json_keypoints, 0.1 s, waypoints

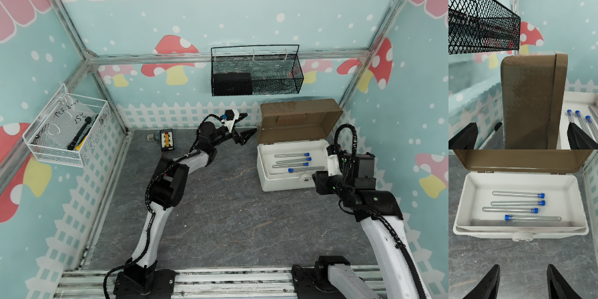R 270 -301 257, 72 3 -70, 5 -100 1, 45. L 535 -79 249, 34 -92 20, -93 -36 -6, 90. Camera -108 29 884, 62 0 -78, -1 -100 -1
{"right": {"points": [183.9, -305.3, 340.6, 268.2, -269.0, 256.7, 271.7, -333.7, 257.2]}, "left": {"points": [493.7, 31.4, 225.2, 483.1, -98.6, 246.2, 586.1, -59.0, 252.5]}}

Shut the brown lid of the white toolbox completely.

{"right": {"points": [183.8, -303.5, 345.1, 272.3, -265.6, 266.4, 276.5, -330.5, 266.7]}, "left": {"points": [493.2, 31.1, 225.1, 483.0, -98.9, 246.8, 586.3, -58.7, 252.5]}}
